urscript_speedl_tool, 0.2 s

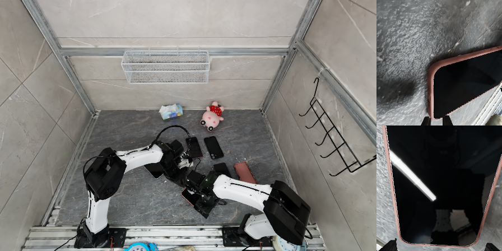R 90 853 235, 3 100 -3, 63 0 77, 72. L -28 847 331, 44 82 -37, 63 -57 -53, 12. Camera 888, 0 77 64, 100 0 0

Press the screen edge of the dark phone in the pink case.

speedl(in_tool([0.000, -0.001, 0.002, 0.00, 0.00, 0.00]), a=5) # right
rq_move(56) # right
speedl(in_tool([0.000, 0.000, 0.000, 0.00, 0.00, 0.00]), a=5) # left
rq_move(224) # left
